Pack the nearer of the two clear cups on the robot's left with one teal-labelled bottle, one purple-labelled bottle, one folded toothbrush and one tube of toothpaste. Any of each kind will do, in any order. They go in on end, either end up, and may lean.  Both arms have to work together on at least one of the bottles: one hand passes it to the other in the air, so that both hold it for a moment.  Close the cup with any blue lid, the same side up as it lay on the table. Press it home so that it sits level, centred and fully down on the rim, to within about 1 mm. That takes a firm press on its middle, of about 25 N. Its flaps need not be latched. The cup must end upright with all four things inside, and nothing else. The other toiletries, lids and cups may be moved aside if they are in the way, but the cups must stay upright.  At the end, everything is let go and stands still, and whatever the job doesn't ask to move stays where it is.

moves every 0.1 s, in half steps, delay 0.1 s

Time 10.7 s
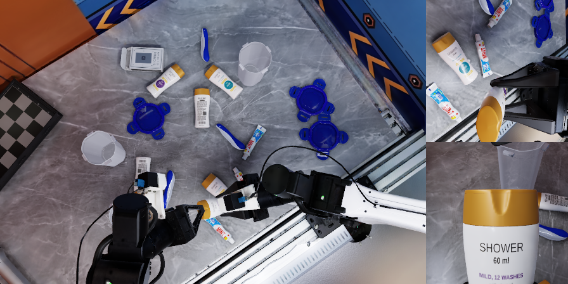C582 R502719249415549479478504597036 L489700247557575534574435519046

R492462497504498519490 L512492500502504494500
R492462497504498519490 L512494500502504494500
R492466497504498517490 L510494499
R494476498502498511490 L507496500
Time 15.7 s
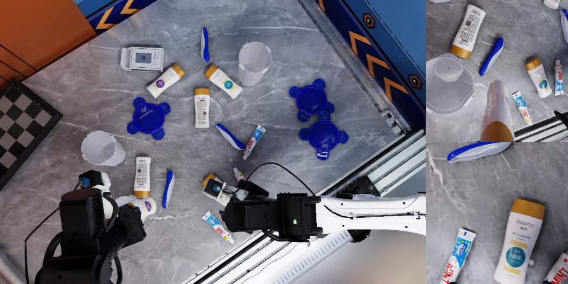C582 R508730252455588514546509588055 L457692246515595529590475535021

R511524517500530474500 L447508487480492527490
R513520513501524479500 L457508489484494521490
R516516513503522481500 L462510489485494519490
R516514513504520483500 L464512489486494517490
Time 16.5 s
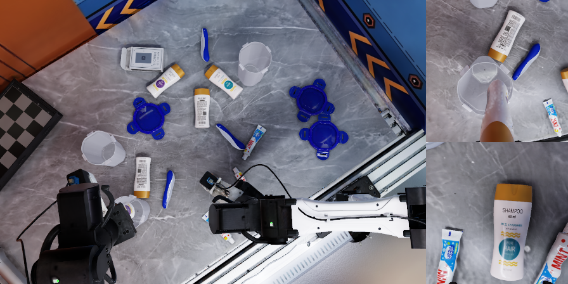C582 R507734252471594517562505578055 L449693246498597523591492541021

R515514514504514483500 L469508492489494514490
R515510514506510487500 L477508492489496510490
R515508514507508490500 L481508492490496508490
R513506513505506492500 L485508493490496505490
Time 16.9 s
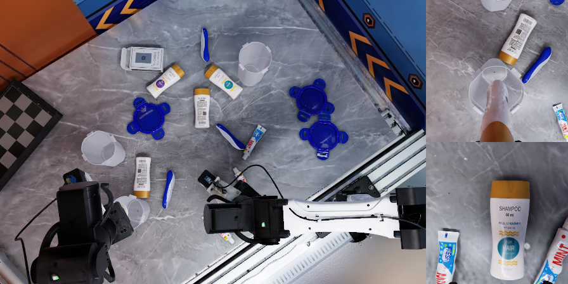C582 R508735252475595517565503576055 L447693246494597522591496542021

R513506513505506492500 L487508494490498505490
R513504513507506493500 L488508492490498505490
R510504514506504494500 L488506492491498503490
R508502510505504496500 L490506493492498505490
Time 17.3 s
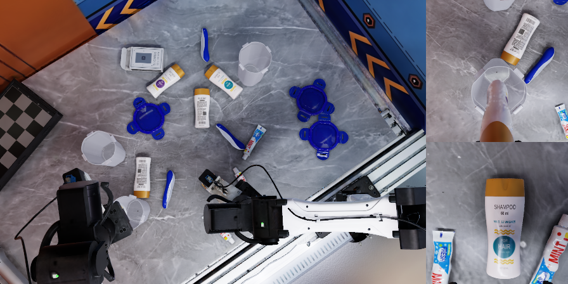C582 R509735253478596519566501575055 L446693246493598521590498542021

R503502507 L493504496493498503490
L498502496
hold
hold
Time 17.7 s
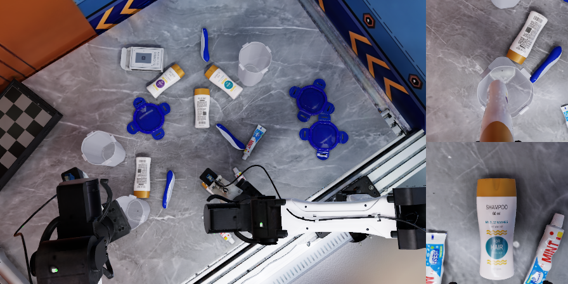C582 R509735254479596521567499574055 L445694245491598518590500543021

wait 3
R493512503 L506516499500504500490
R487526508497498501500 L510534495498506499490
R483540511 L509558497498506499490
R485552509 L506566506
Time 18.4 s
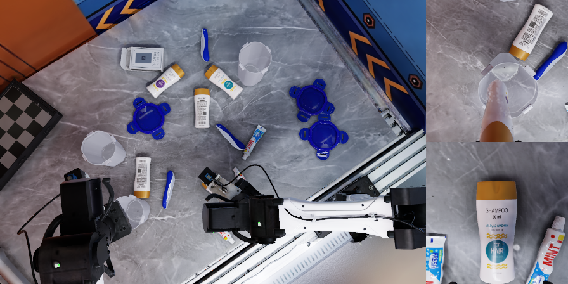C582 R508737255479596521568499573055 L445700243492599512590502543021

R492560502 L506564513508504503490
R495562497 L505564518510502507490
R495558497 L507564519508502510490
R495552497 L508560517507502512490
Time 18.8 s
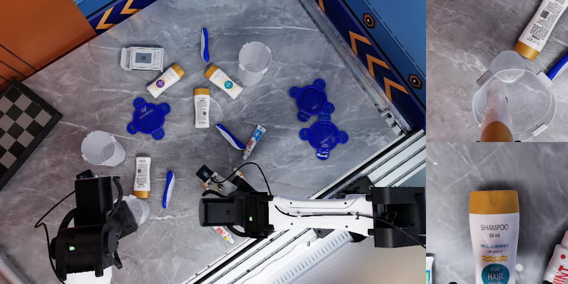C582 R507745256480596521568498574055 L446712243490599509591505542021

R495540497 L506542516508502510490
R498534496 L503538514507500507490
R501530496 L502534511507500507490
R503530495 L503534507506498506490
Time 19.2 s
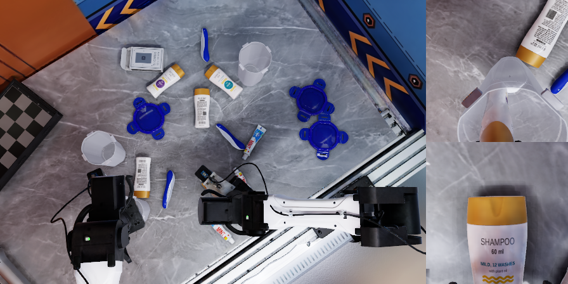C582 R506750257478595521568499574055 L446719245487599510591508541021

R506528494 L504530505503500507490
R506522494 L504518505
R508520495 L502518504
R508520495 L503522499
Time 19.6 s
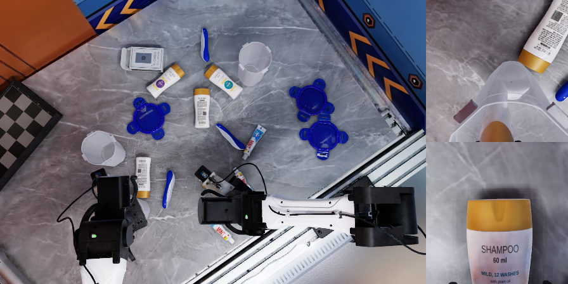C582 R505751257478595521568500574055 L446722245484598511591510541021

R510520495498496496500 L502526497
R510522495498496496500 L501524496
R510520495498496496500 L501522496
R510518495 L501518498
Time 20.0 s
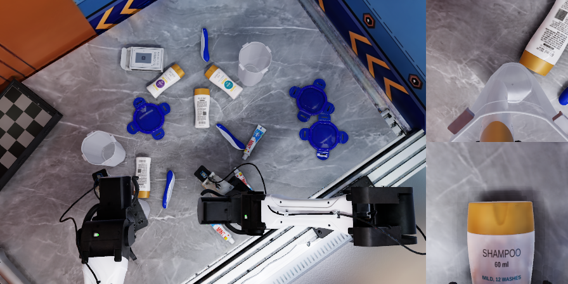C582 R505752257478595521568499574055 L446726244484598510591510541021

R513516494 L501512498
R513516494 L500506500
R513516494 L501506498
R512514496 L501506496
